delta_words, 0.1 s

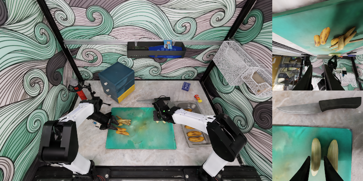R 157 753 407, -6 87 48, 100 4 5, 35. L -123 702 303, 67 73 -11, 16 1 99, 28. Camera 799, 0 76 65, 100 0 0

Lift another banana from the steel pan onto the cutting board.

R right 1 up 42 away 3 tipaway 3 ccw 14 tipright 1 close 1 L left 5 up 22 near 5 cw 1 open 1
